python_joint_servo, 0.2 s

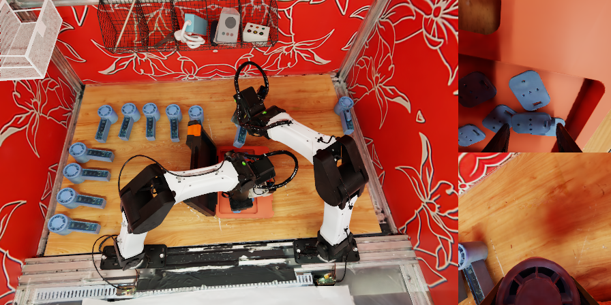R joints 33 111 84 -26 12 52, 442 -67 115, 61 12 -78, -28 -89 -36, 59. L joints -64 115 84 -59 0 17, 163 -32 35, 0 -1 -100, -99 -17 0, 48. Camera -103 5 888, 47 -1 -88, -3 -100 0
right.servo_j([0.574, 1.934, 1.464, -0.458, 0.216, 0.913])
right.gripper.move(0.059)
left.servo_j([-1.120, 2.009, 1.460, -1.022, -0.004, 0.294])
left.gripper.move(0.048)

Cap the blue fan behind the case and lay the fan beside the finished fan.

right.gripper.move(0.017)
left.servo_j([-1.121, 2.020, 1.443, -0.996, -0.012, 0.295])
left.gripper.move(0.049)
